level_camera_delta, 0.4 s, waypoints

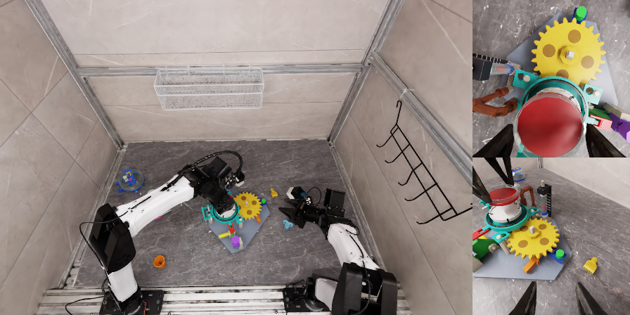R 176 760 392, -74 42 53, 58 -1 82, 40. L -51 747 407, 28 94 21, 57 2 -82, 69. Camera 896, -1 77 64, 100 1 0

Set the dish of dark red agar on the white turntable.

R500500499500500499499 L500526496497501501490
